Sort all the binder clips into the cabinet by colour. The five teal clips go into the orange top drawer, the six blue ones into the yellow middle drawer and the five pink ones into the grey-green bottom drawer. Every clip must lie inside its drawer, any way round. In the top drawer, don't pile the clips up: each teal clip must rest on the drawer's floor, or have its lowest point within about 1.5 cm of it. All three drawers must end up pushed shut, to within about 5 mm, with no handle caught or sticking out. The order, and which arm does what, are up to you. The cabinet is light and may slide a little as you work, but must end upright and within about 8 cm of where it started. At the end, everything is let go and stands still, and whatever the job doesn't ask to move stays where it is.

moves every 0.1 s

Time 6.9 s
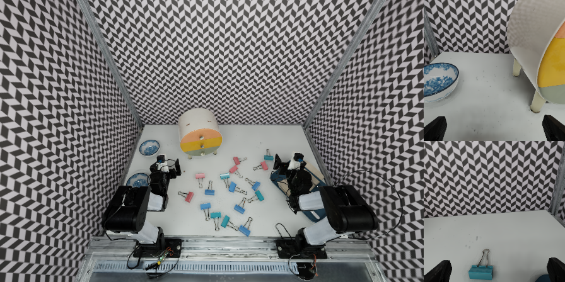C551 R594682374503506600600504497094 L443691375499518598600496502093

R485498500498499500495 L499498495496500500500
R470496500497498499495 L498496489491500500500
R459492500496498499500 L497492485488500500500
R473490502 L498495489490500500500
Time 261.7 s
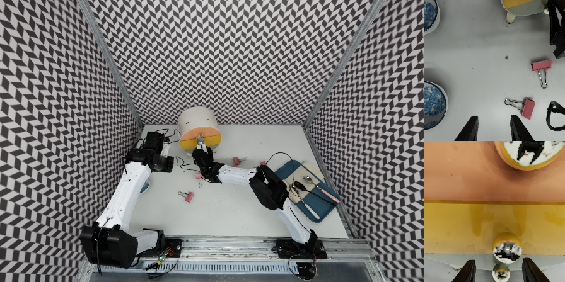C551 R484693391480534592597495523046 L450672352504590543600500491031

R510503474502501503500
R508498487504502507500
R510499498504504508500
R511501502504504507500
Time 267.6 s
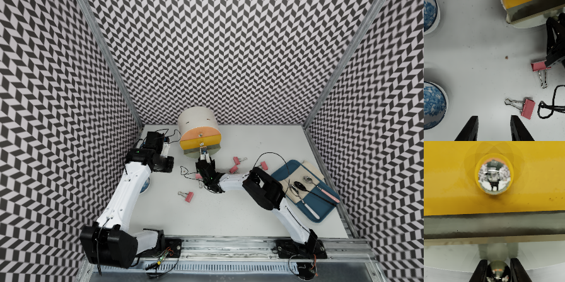C551 R487704388480529594598501520023 L450672352504590543600500491031

R508503457498499498490
R508503454498499498490
R508503459498499497490
R508503458499499497490
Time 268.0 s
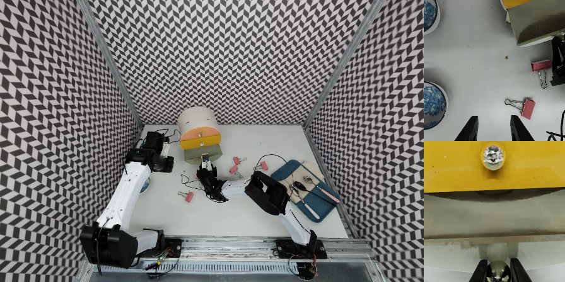C551 R489704378481529594598501520023 L450672352504590543600500491031

R508502456499499497490
R508502460499499498490 L502505498498507502500
R506502468498499497490 L503509495496515505500
R504502480499499497524 L505514493494522506500
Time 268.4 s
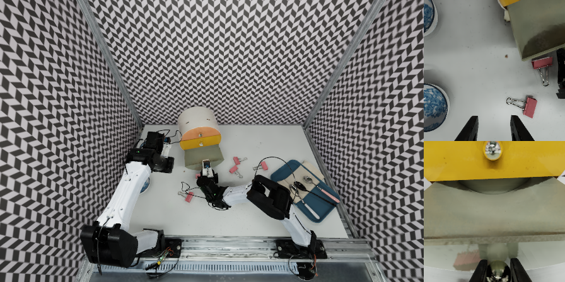C551 R491704369481529594598501519026 L450673352505591541599502484031

R503502485499498497524 L506516492493526506500
R503501487499498498518 L507516490492528506500
R502496491 L507516490493529506500
R502493493 L506516489493529505500
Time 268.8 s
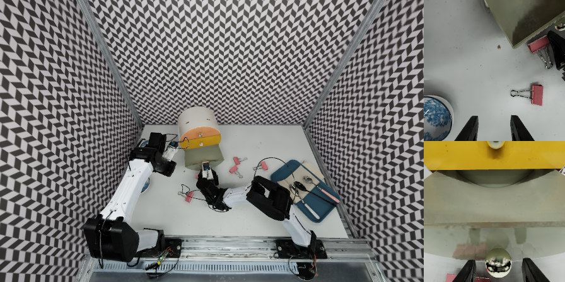C551 R491706367481531593598498521046 L452678350508594533591506460031

R502493494 L506516488493530504500
R507487481 L506515489493529503505
R512482468500500501500 L506514489494528502505
R512479466 L504511490495522501500
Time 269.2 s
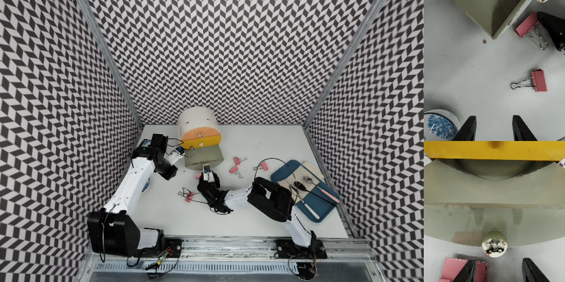C551 R492707362480533592597495523046 L454682348512596525577507437035

R522471475499502503500 L504510491496519501500
R536470487498504504500 L504509491496518500500
R550475493496505503500 L504510491495519500500
R540480497497504503500 L503508492496515500500
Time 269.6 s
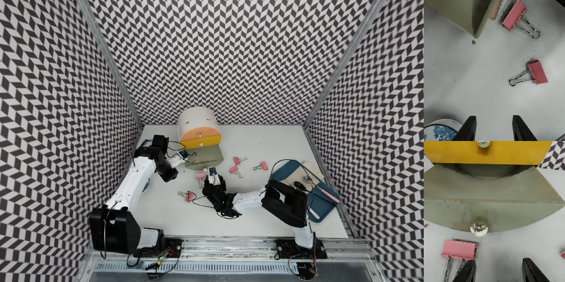C551 R501701357481536591597496522046 L455685346514597521565507424035

R538484498496503503500 L503508492496515499500
R539487495495502502500 L503508491496515499500
R547488493494502501500 L504509490495517499500
R538486495495502503500 L504508491495514499500
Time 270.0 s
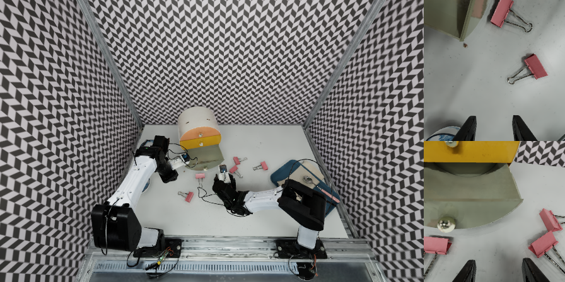C551 R513699357483541590598497520046 L455687345516597517553506415035

R537485495495501503500 L504508490495514498500
R539489493494501502500 L504509490496515498500
R547491492493501501500 L505510489495517497500
R537491494495501502500 L504508490495514497500
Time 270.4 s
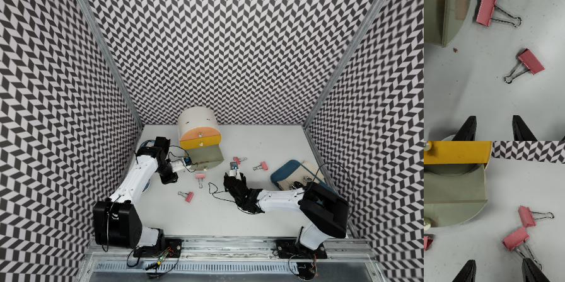C551 R525695357485545588598498518046 L456689344518598512541504409035

R536491493495501502500 L504508491496515497505
R538494492494500501500 L504508490496515497505
R546494490493501500500 L505509490496517497500
R538493492495501500500 L504507491496514497500
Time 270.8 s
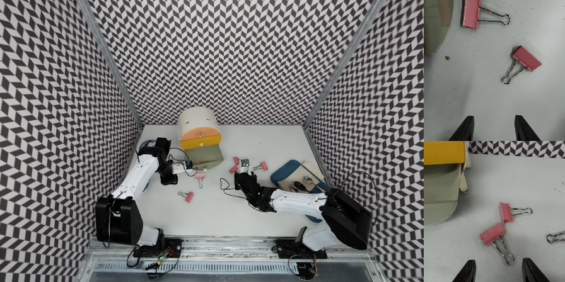C551 R537692356486550586599501515046 L457691343520598508527503404039

R536494491494500499500 L504508491496514496500
R538498490493499498500 L505508490496515496500
R547499490492499497500 L505509489496517496500
R538498490494499498500 L505507490496514496500
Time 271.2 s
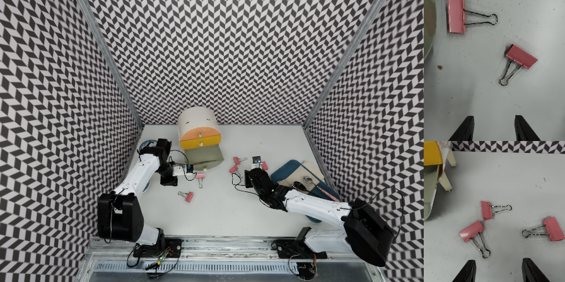C551 R549689356488554583599502512046 L457694342521598504513501401039

R535499489494498498500 L505507490496514496500
R536501488493497497500 L505507490496515495500
R543501488492498497500 L506509489496517495500
R534500489493498497500 L505507489496514495500
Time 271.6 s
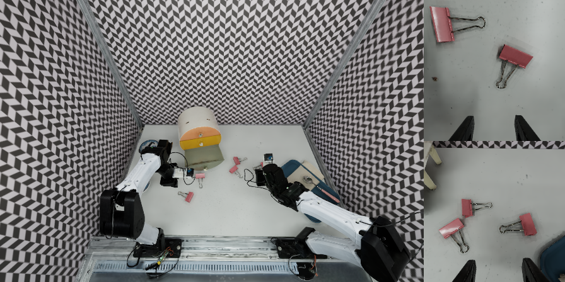C551 R561686356490559580599502510046 L458696341523597500499500400039

R531501487493497497500 L505507489496514495500
R533502487492497497500 L505507490496515494500
R540497489493498498500 L506508489496517494500
R530494491495497499500 L505507489496513494500
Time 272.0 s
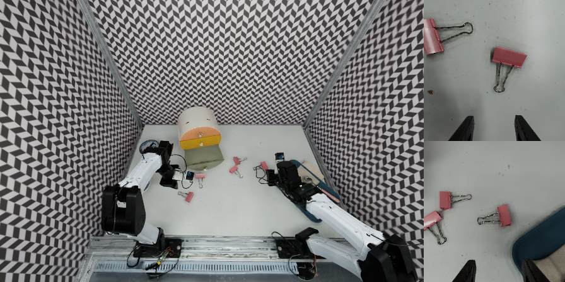C551 R574687354494565575600501507046 L459698339525597495485499401039

R526492491495496499500 L505508489496514494505
R525491492495495499500 L506509489496514494505
R529489493496496500500 L506510489496514494500
R526489493497496500500 L506510489496513494500
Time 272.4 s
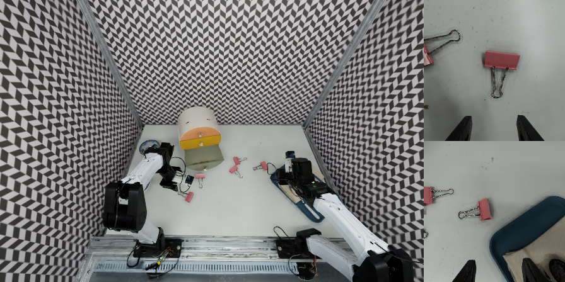C551 R586685353496570571600501505046 L459701338526596491472498404043

R512491494499495500500 L505506491497509494500
R501493494500494500500 L506509492497507495500
R496494496502495500500 L507511491497505495500
R496493497503496500500 L507513491496504495500
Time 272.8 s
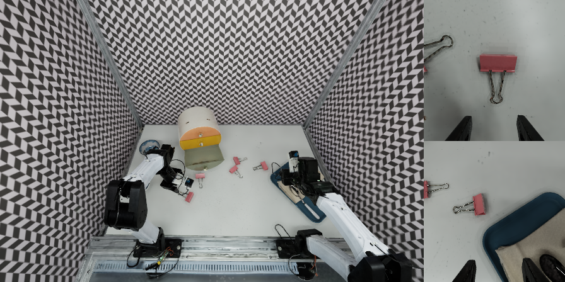C551 R588686352494573568600501508046 L460704337527596489465499406043

R497491499504497500500 L507512491497503496500
R497491499504498500500 L507510493497503496500
R498491499504498500500 L507509493497503496500
R498491499504499500500 L507508494497502496500
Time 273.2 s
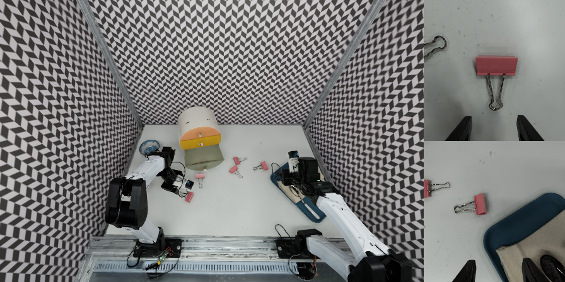C551 R588686352493573568600501509046 L460708337528595488464499407043

R498491499504499500500 L507508492497502496500
R498491499504499500500 L507506492496502496500
R499491499504499500500 L507503492496502496500
R499491499504499500500 L507501493496502497500
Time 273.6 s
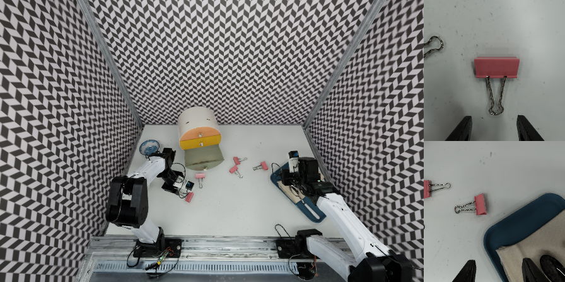C551 R588685352493572569600501509046 L460710337528595488463499407043

R499493499503499500500 L506500492497501497500
R499495500 L506500492496501497500
R499496500 L505500491496501497500
R498496500 L505499491496501497500
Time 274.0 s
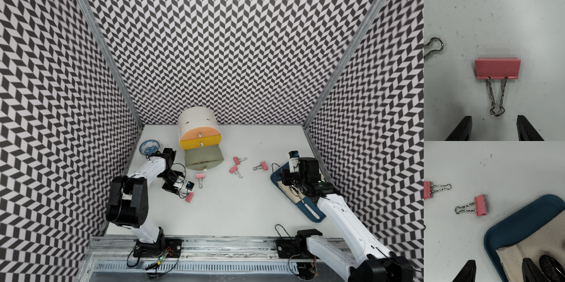C551 R588685352493572569600501509046 L461710337528595489463500407043

R498495500 L505499491496501497500
R498495500 L505499491496501497500
R499495500 L505499491496501497500
R499495500 L504499492496501497500
R499495500 L503499492496501498500
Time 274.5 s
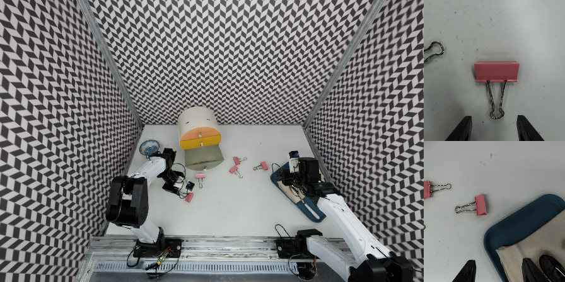C551 R588685351493572569600501509046 L462710336530595487462500408043

R498495500 L502499494497500499500
R498495500 L501500495
R499495501 L501500496
R499496501 L500500496
R499496501 L500500497
R498496501 L500500497
R499496501 L500500497
R499496501 L500500497
R499496501 L500500497
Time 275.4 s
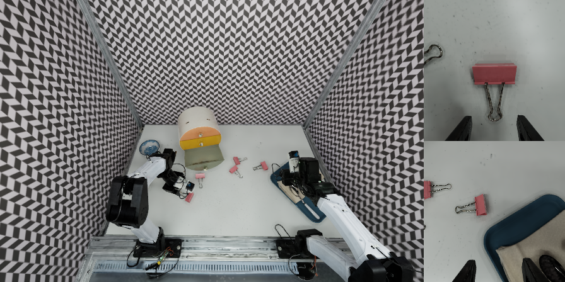C551 R588685351493572569600501509046 L462710335531594486462499408043

R499496500 L500500497
R499496500 L500500497
R499496501
R498496501
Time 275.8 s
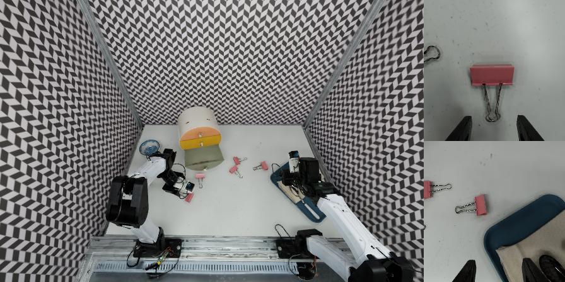C551 R588685351493572569600501509046 L462710335531594485462498408043

R499496500
R499496501
R499496501 L503510500
R499496501 L507520500
R499496501 L508527501
R499496501 L508527504
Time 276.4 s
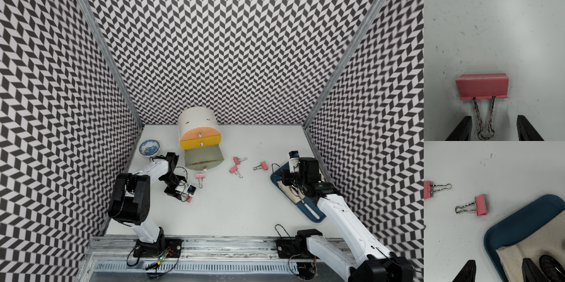C551 R588685351493572569600501509046 L463716332530593481460494408043

R498496500 L505519509504498499500
R499496500 L504512511505498499500
R499496501 L502509510504498500500
R499496501 L501509509504499501500
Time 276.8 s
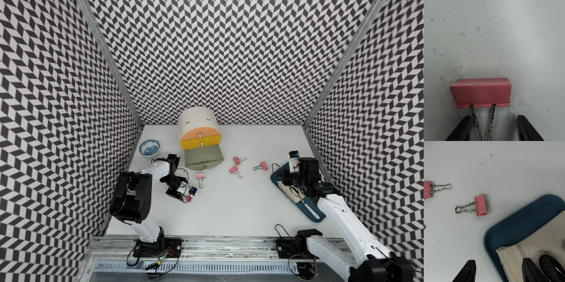C551 R588685351493572569600501509046 L465718332532593482461496408043

R499496501 L500508508503499501464
R499496500 L499503508503499501464
R499496500 L499502507503499501481
R499496500 L499501506503499502488
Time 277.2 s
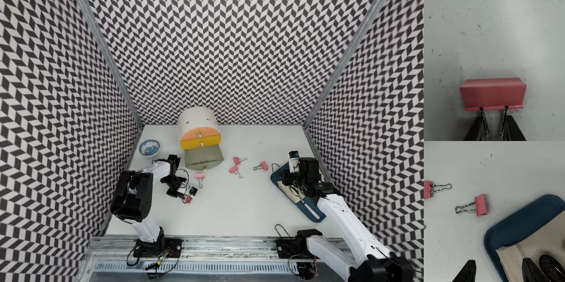C551 R588685351493572569600501509046 L465720332532593483461496408020

R499496501 L499501506503499502488
R499496501 L499502506503499502488
R499496501 L495487508503499502490
R499496501 L491472509503499502490
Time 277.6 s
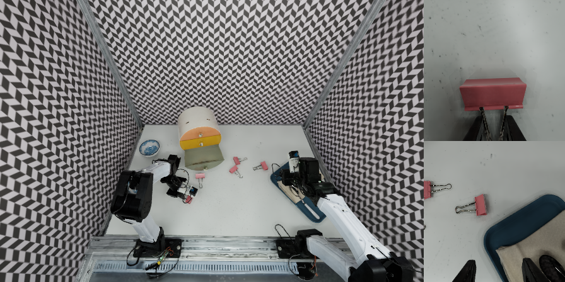C551 R588685351493572569600501509046 L465719332532593482461495408020

R499496501 L491457514504498502490
R498496500 L493445520506497502490
R498496500 L504445530510492503490
R499496501 L515450535511487504490
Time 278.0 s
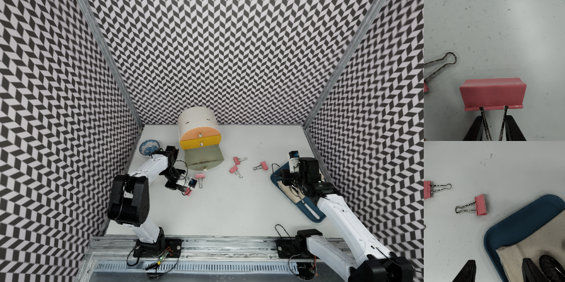C551 R588685351493572569600501509046 L466706339533594488465500406020

R500496501 L524456541512483504490
R500496501 L529458547513481504490
R499496501 L524464550512480504490
R498496500 L519471551511480504490
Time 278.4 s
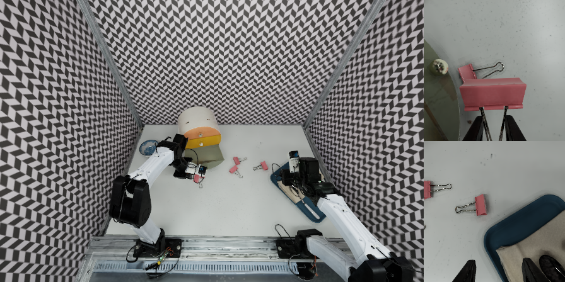C551 R588684351493572569600501509046 L476694351532595502477510403020

R499496500 L515479547508482504490
R499496501 L514483548507483504490
R500498501 L514482551508484504490
R499498501 L514482551508485503490
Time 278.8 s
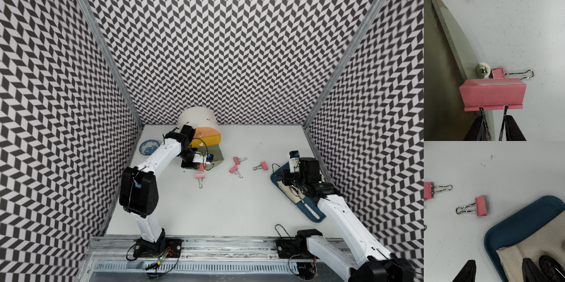C551 R588684351493571570600501509046 L483691363529595509490512401020

L512484550508486503490
R500498501 L511485546507488503490
R500498501 L509487543507489503490
L507488537506491503490
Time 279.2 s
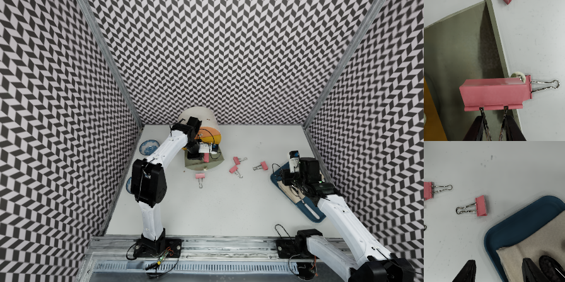C551 R588684351493571570600501510046 L487689374527595513499514401020

R499498501 L503490527506493503490
L502494523506494503490
L501498520506495503490
R500498501 L502500522506495502490
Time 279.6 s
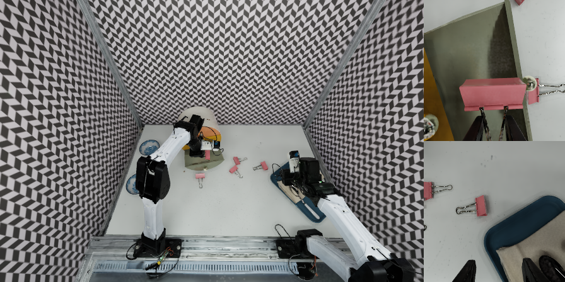C551 R588684351493571570600501510046 L488690377525596513502513401020

R500498501 L502500523507495502490
L503498523508496501490
R500498501 L504496524509496501490
L504495525509497501490
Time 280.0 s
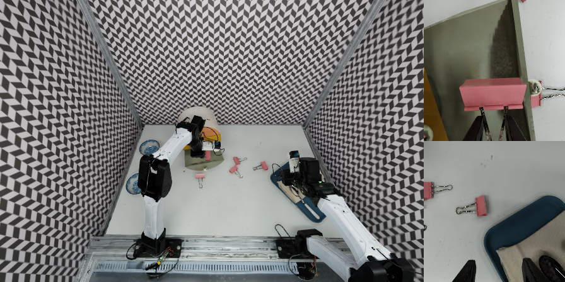C551 R588684351493571570600501510046 L489692378524596512504512401020

L504495526509497501490
L503494524509497501490
L502492521509497500490
L501490519509497500490
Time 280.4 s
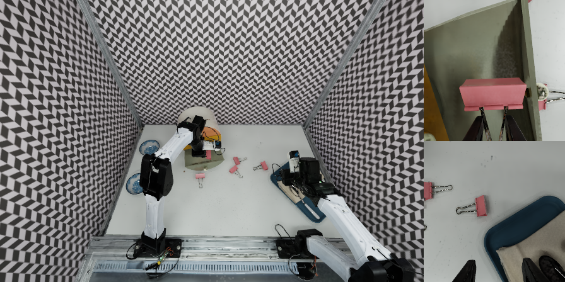C551 R588684351493571570600501510046 L489694380523596513504512401020

L501490519508497500490
L501490518508498501490
L501490518508498501490
L501491517508498501490
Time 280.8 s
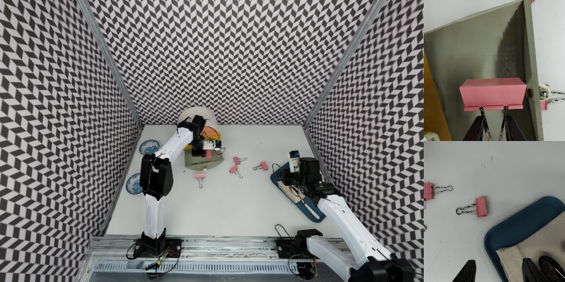C551 R588684351493571570600501510046 L490693381523596513505513401020

L500492516508498501490
L500492516507498501490
L500492516507498501490
L500492516508498501490
L500492516508498501490
L500492516507498501490
L500492516507498501490
L500492516507498501490
L500492516507498501490
L500492516507498501490
L500493514507498500490
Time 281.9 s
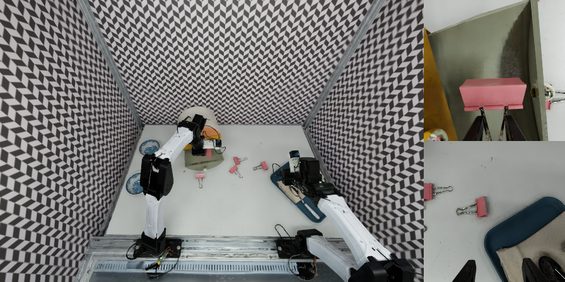C551 R588683352493571570600501510046 L490692382523596516505515401020

L501495511505498500490
L500497507503499500490
L500497506503499500490
L500497506503499500490
L501497506503499500490
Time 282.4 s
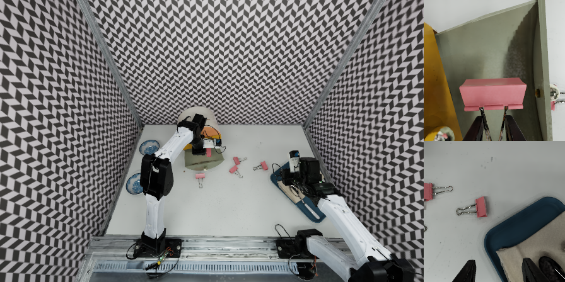C551 R588683352493571570600501510046 L490692383522596517506517402020

L501497506503499500490
L501497506503500499490
L505507503503502500490
L510516501504504500490
L512527499504504500490
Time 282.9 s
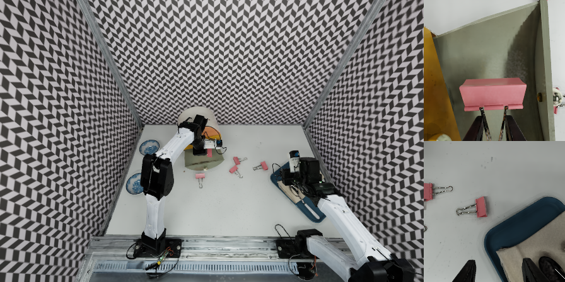C551 R588683352493571570600501510046 L491695383522596518505517402020

L511532496503503500490
L508524498503502500490
L506515501504501499490
L504506504504500499514
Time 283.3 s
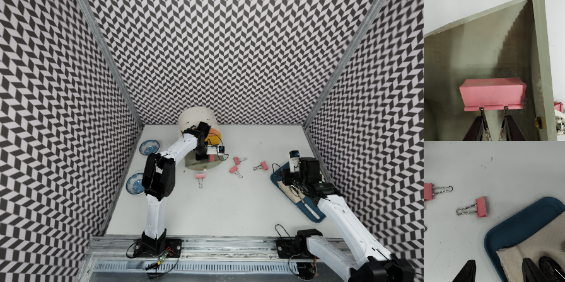C551 R588683352493571570600501510046 L494703381522596518502518402020

L501504502503500499512
L500501501502500499510
L499502499
L499502497
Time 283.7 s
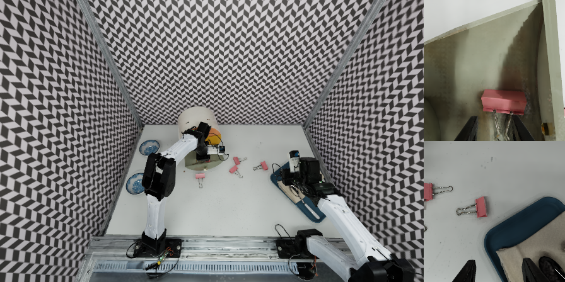C551 R588683352493571570600501510046 L494703383523595520502520402031

L498502497
L494486499
L491469501
L488455502500498500500
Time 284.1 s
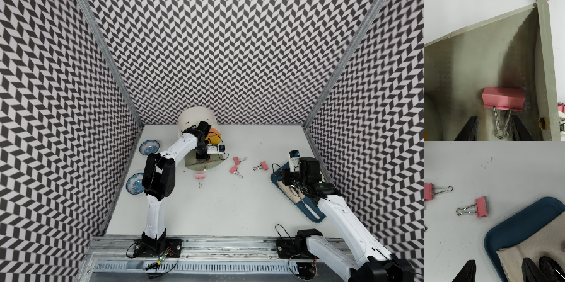C551 R588683352493571570600501510046 L494699383523595520502520402031

L486448502501496500500
L484466491501489500500
L484484480500482500500
L486493477503476499500
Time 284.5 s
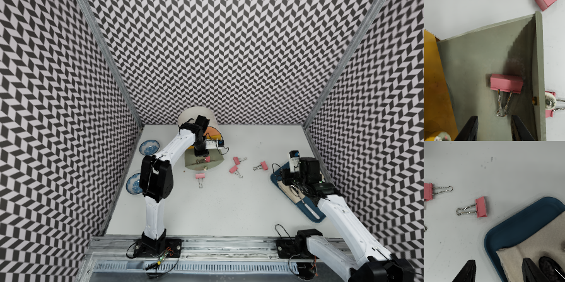C551 R588683352493571570600501510046 L492692382522595521509520402031

L489494478506473497500
L495493483510472495500
L498493486511471494500
L497493488512471493505
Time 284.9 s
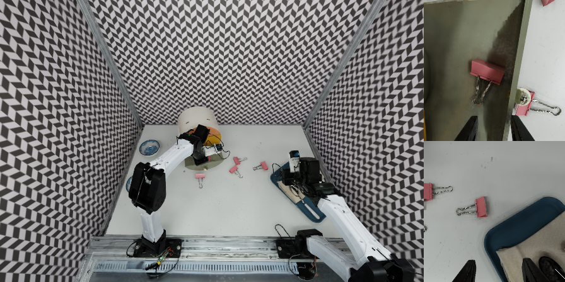C551 R588683352493571570600501510046 L490694373515595529535522409032

L496494489513470493505
L495494489513470492500
L496494489514471491500
L496493490514471490500
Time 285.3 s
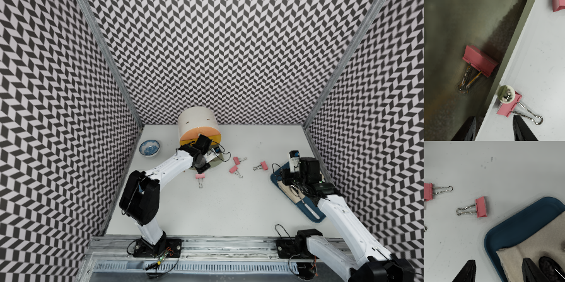C551 R588683352493571570600501510046 L489697366511592539558526423036

L495494489514471490500
L495494490515471489500
L495495489515471489500
L494495489515471488500
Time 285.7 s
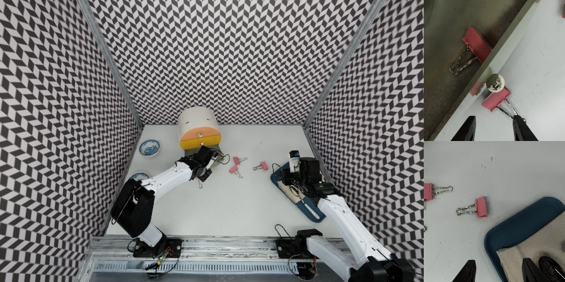C551 R588683352493571570600501510046 L489699360506587548576527441036

L494494489516471487500
L493495489516471486505
L492495488516471486505
L492495489517472485500
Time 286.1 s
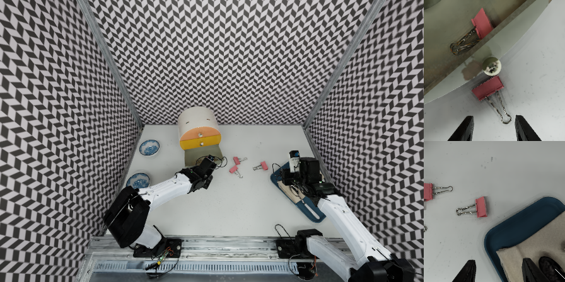C551 R588683352493571570600501510046 L488701354502582558590523464040

L492495488517472485500
L491495488517473484500
L491494488518473483500
L490499490518473482500
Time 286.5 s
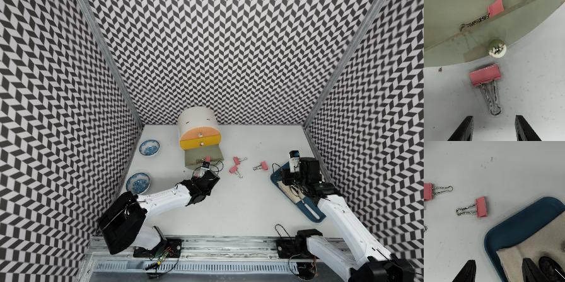C551 R588683352493571570600501510046 L488702348499575566598514486040

L489502492518473482500
L489505502515479486500
L490504509512485490500
L492504513510490494500
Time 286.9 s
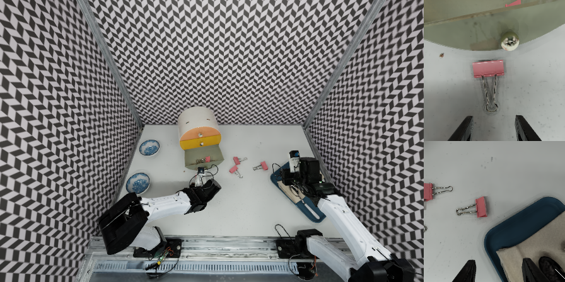C551 R588683352493571570600501510046 L487705346496569572600503502040

L493505512507493497500
L491505511506494499500
L490505510505495500500
L489506509505496500500
